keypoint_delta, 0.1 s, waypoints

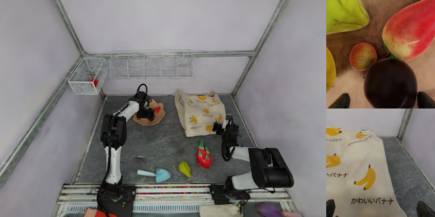R 395 765 500, 26 31 91, 96 -11 -24, 96. L -113 816 596, 26 93 28, 96 -21 -20, 78. Camera 882, -1 77 64, 100 1 0

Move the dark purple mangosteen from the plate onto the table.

R500500500500499500500500500 L510512505501499504502498506
